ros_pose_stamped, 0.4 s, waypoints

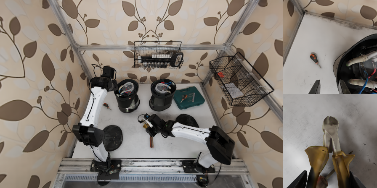R 236 6 69, 35 39 -85, 70 -72 -3, 60. L 439 286 300, 59 18 -78, 27 -96 -2, 27. Camera -97 55 909, 61 2 -79, 1 -100 -2
right_pose: {position: {x: 0.2360, y: 0.0065, z: 0.0691}, orientation: {x: -0.893, y: -0.358, z: -0.245, w: 0.118}}
right_gripper: {position: 0.0598}
left_pose: {position: {x: 0.4394, y: 0.2863, z: 0.3005}, orientation: {x: -0.936, y: -0.125, z: -0.325, w: 0.054}}
left_gripper: {position: 0.0266}

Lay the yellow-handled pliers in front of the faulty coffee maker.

right_pose: {position: {x: 0.2758, y: 0.1207, z: 0.0750}, orientation: {x: -0.827, y: -0.478, z: -0.257, w: 0.146}}
right_gripper: {position: 0.0494}
left_pose: {position: {x: 0.4248, y: 0.3296, z: 0.3146}, orientation: {x: -0.929, y: -0.137, z: -0.340, w: 0.048}}
left_gripper: {position: 0.0260}
